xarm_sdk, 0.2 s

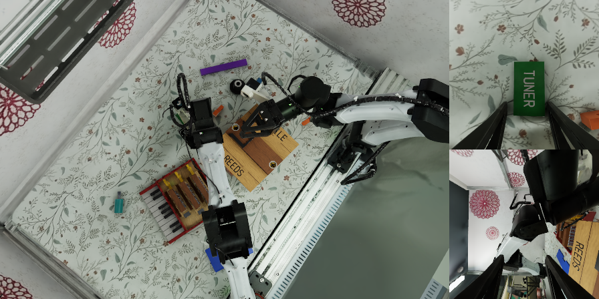R 289 -82 235, 43 90 1, 1 1 -100, 61. L 459 -44 14, 47 -11 -88, -24 -97 -1, 60. Camera 219 106 985, 11 -15 -98, -81 -59 0
right.set_servo_cartesian([288.6, -81.7, 235.0, -89.4, -0.4, -25.7])
right.set_gripper_position(561)
left.set_servo_cartesian([458.6, -44.4, 14.5, -179.2, -28.8, -14.4])
left.set_gripper_position(552)

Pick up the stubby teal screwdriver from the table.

right.set_servo_cartesian([288.8, -81.5, 235.2, -89.4, -0.4, -25.8])
right.set_gripper_position(570)
left.set_servo_cartesian([455.4, -30.5, 42.1, -179.7, -28.1, -15.9])
left.set_gripper_position(563)
